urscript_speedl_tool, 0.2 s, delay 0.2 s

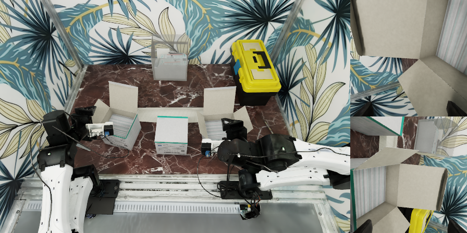R 169 599 347, -23 48 85, -13 -88 46, 80. L -321 630 427, 17 46 87, -7 89 -46, 79. Camera 832, -1 83 56, 100 1 0

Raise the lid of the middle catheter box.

speedl(in_tool([0.000, 0.000, 0.000, 0.00, 0.00, 0.00]), a=5) # right
rq_move(40) # right
speedl(in_tool([0.064, -0.051, -0.060, 0.26, 0.27, 0.19]), a=5) # left
rq_move(41) # left
